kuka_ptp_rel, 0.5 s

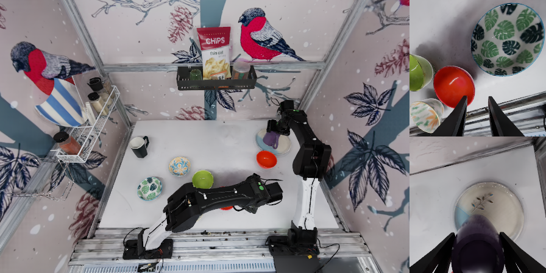R joints -5 135 128 -57 0 8, 558 -350 114, 42 -1 -91, -20 -98 -8, 71. L joints -74 125 110 -73 -19 -45, 163 -98 101, 32 6 -95, -47 -86 -21, 32. Camera -120 65 881, 65 -1 -76, -2 -100 -1

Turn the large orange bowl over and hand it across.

R: PTP_REL {A1 0.04, A2 -0.37, A3 -2.98, A4 2.25, A5 -0.11, A6 -0.06}
R: GRIP(63.7)
L: PTP_REL {A1 -0.02, A2 0.26, A3 0.33, A4 -0.28, A5 -0.04, A6 -0.02}
L: GRIP(31.6)
